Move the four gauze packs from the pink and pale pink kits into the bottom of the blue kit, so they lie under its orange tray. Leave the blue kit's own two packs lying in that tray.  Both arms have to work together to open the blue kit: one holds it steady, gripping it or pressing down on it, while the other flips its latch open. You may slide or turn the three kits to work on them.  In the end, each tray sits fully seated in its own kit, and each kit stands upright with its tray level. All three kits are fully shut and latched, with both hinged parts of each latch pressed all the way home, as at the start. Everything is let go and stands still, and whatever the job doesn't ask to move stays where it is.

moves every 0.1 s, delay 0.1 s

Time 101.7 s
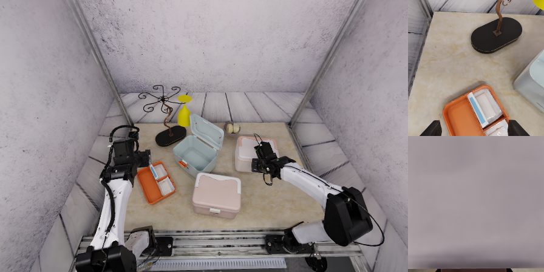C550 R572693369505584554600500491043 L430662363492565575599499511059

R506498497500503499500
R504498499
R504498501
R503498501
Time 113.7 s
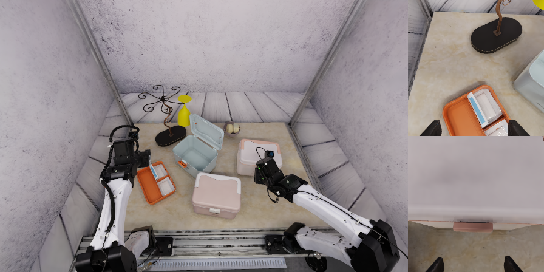C550 R573685355510567573599497490057 L430662363492565575599499511059

R502490500520505501505
R502492500515504501505
R503495500512504501500
R502497498510503501500
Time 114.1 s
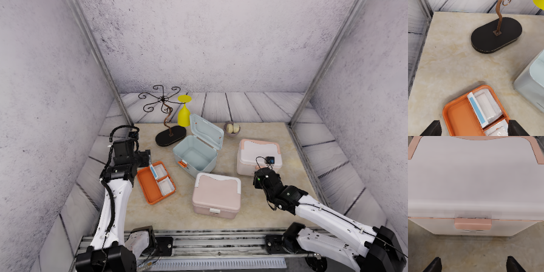C550 R573684354510558581599497489062 L430662363492565575599499511059

R501500496509502501500
R501499496508502501500
R502497498507502502500
R503496501506503502500
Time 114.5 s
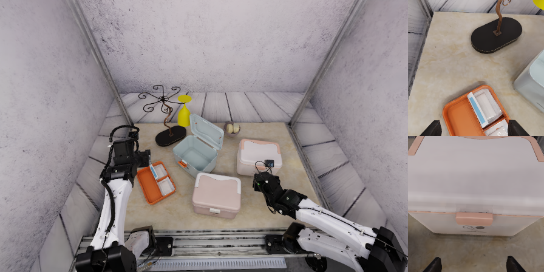C550 R572686352510555583599496490062 L430662363492565575599499511059

R503495501506503502500
R503496501505503502500
R503497501505503502500
R503497501505503502500
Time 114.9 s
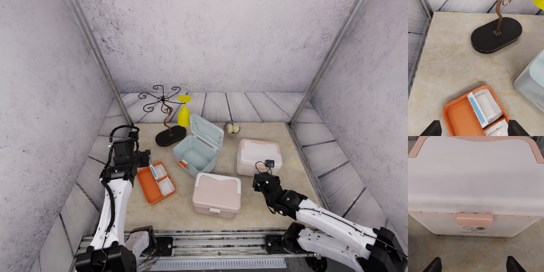C550 R573685352510554584599497490062 L430662363492565575599499511059

R502497500504503502500
R501497501503502501500
R500498501
hold
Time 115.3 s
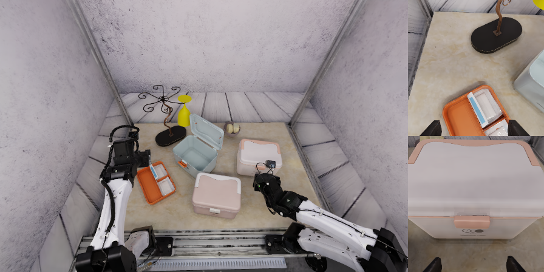C550 R573684352511551585599499487062 L430662363492565575599499511059

hold
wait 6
R498506498495497500500
R496511497490496501500
R496515500482495502500
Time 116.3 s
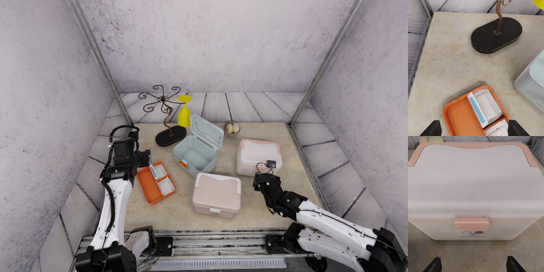C550 R573685352511552585599499488062 L430662363492565575599499511059

R496515504475495503500
R496506511474497505500
R494502514474497506500
R494504517478497506500
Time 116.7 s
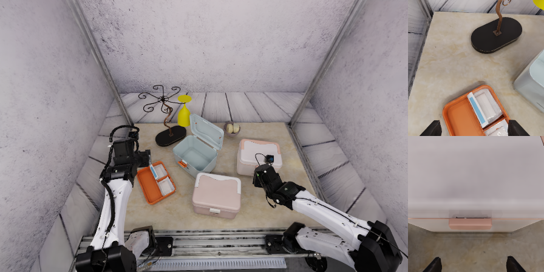C550 R573687357510569571599499486062 L430662363492565575599499511059

R496508519482497505500
R498514515488497503500
R499515513492497502500
R499513508495497502500
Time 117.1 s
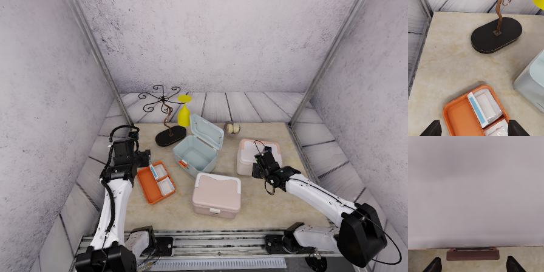C550 R574692363510579560599498485062 L430662363492565575599499511059

R498508508497498502500
R497503506499498502500
R497501504
R497500504499498502495
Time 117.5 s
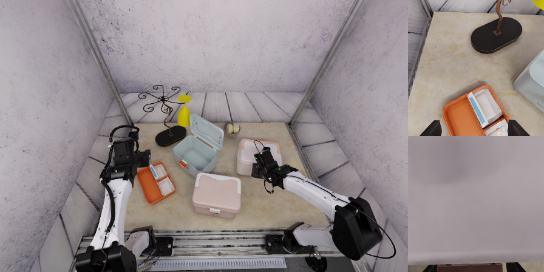C550 R574693364510580559599498485062 L430662363492565575599499511059

R497500503499498502495
R497500503499498501494
R497500503499498501494
R498500503499498501494
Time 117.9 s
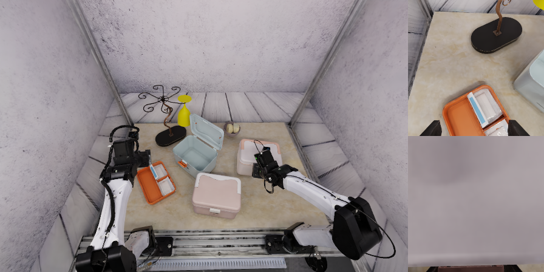C550 R574694364510581558599498486054 L430662363492565575599499511059

R498498503500499501494
R498496503501499501494
R498496502501500501494
R499498501501500500494
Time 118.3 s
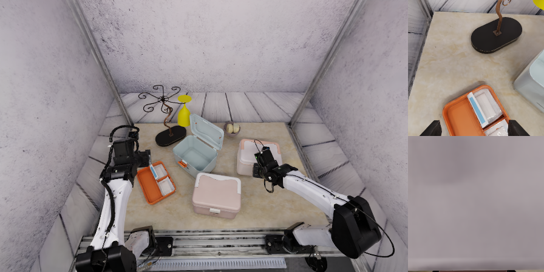C550 R574694364508581558599499487045 L430662363492565575599499511059

R500498501501500500494
R500499501501500500494
R500499501501500500495
R500499501501500500495
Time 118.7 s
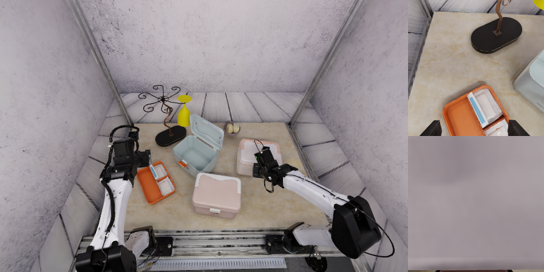C550 R574694364508581558599499487043 L430662363492565575599499511059

R500502495495499501507
R500505489489499501500
R499503488482499502500
R499501488476500503500
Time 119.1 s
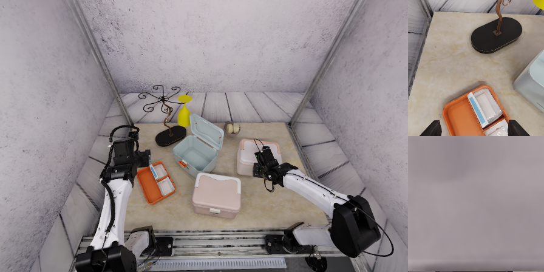C550 R574694364507584553599499488043 L430662363492565575599499511059

R499499488472500504500
R500499486471500505500
R500500481469499505500
R500500476467499505500
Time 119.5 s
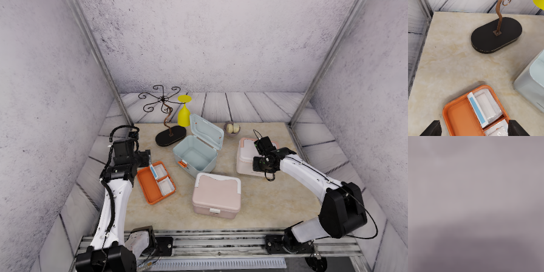C550 R573691366504596529599499487043 L430662363492565575599499511059

R500498479470499505500
R500496482475500504500
R500497482482500503500
R500500482487500502500
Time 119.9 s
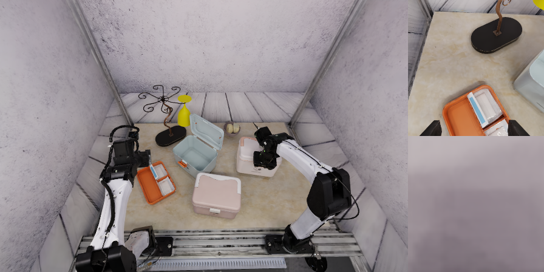C550 R573689366502599513599500486043 L430662363492565575599499511059

R501501486494500501500
R501500494500501500500
R501499498508501498500
R501498500515501498500
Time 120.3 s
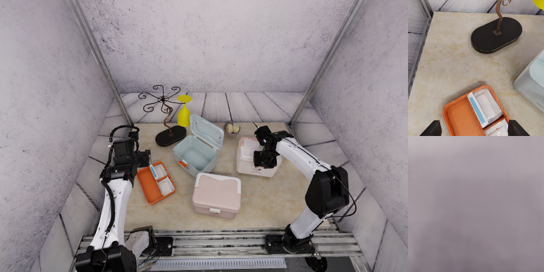C550 R573690365502599511599500487043 L430662363492565575599499511059

R502495500521502497500
R501491502524502496500
R501489504525503496500
R501490504526503497500
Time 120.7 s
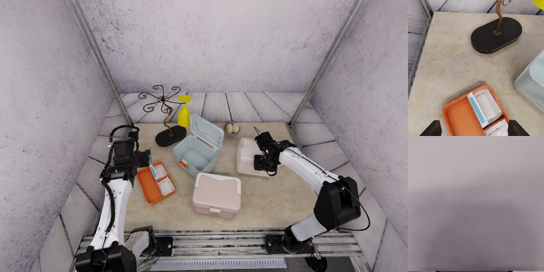C550 R573690363504595530599500487043 L430662363492565575599499511059

R501493506526503497500
R501494507526503497500
R501494510525503497500
R501496510525503497500
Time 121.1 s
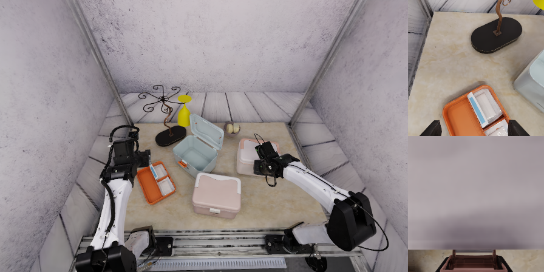C550 R573690362507587549599500488043 L430662363492565575599499511059

R501496510526504497500
R502495508526504497500
R502492507527504498500
R502489507527504498500
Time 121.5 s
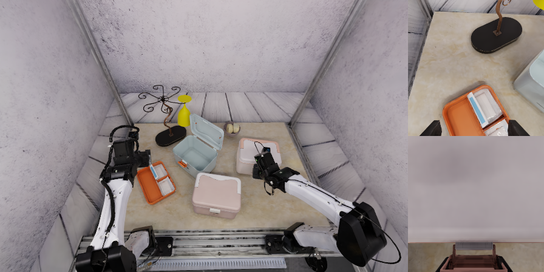C550 R573691363509573568599500487043 L430662363492565575599499511059

R502486507529503498500
R501484506530503499500
R501481506532504500500
R500478506533504501500
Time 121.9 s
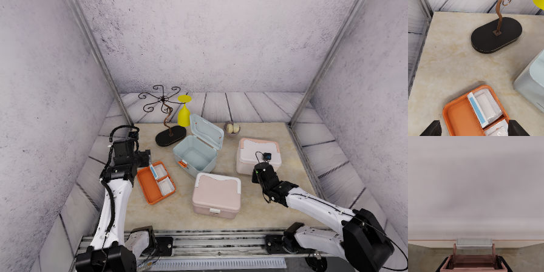C550 R573691363511554583599500488043 L430662363492565575599499511059

R500480504532503501500
R500482502531503501500
R500487501524503501500
R501491500516502501500
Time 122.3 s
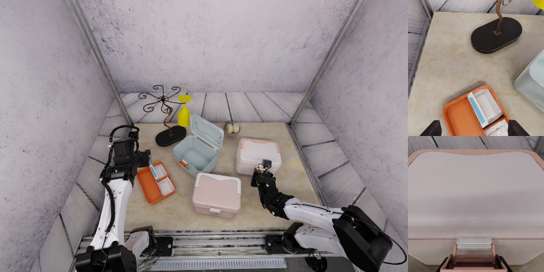C550 R573691363512533594599500487043 L430662363492565575599499511059

R502494498510501501500
R502497497507501501500
R502500496505501501500
R502503496503501500500
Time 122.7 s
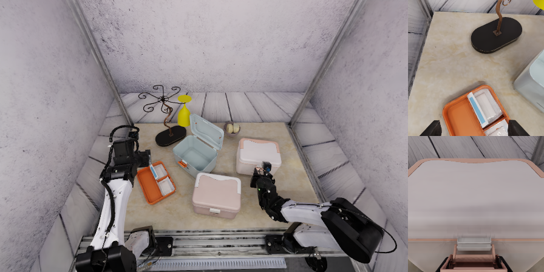C550 R573691363512527595599500487043 L430662363492565575599499511059

R503505495
R503507494
R503507494
R503507494
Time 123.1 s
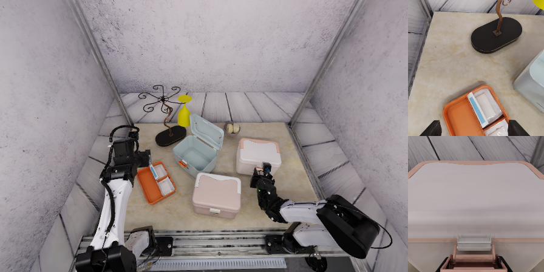C550 R573691363512525596599500487043 L430662363492565575599499511059

R503507494
R503507494
R503507494
R503506495
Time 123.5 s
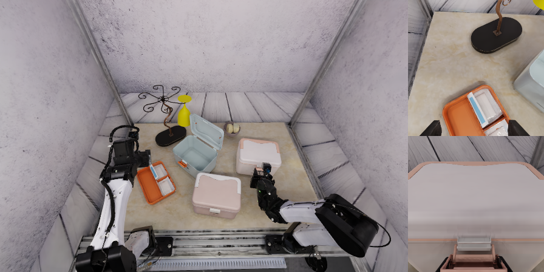C550 R573691362512524596599500488043 L430662363492565575599499511059

R503506496
R503505497
R503505498
R503504499
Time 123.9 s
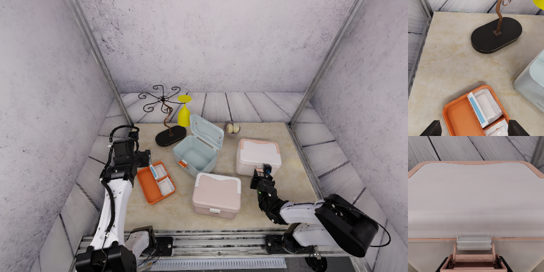C550 R573692362512524596599500488043 L430662363492565575599499511059

R503504499
R502503499
R502503499
R502503499
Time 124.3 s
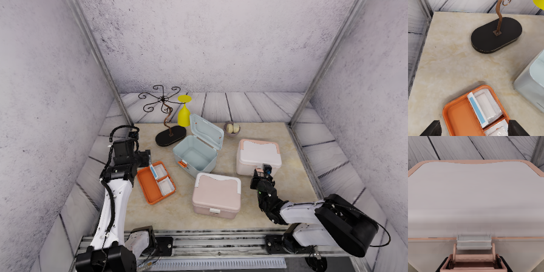C550 R573692362512525596599501488043 L430662363492565575599499511059

R502502500
R501502500
hold
R500501499499500498515
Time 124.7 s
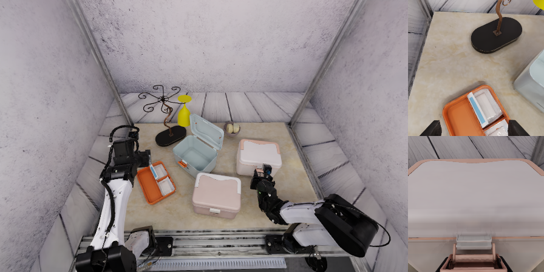C550 R573693361512525596599501487043 L430662363492565575599499511059

R501501500500500498515
R500499501500499498510
R497495502
R496492503503498500500
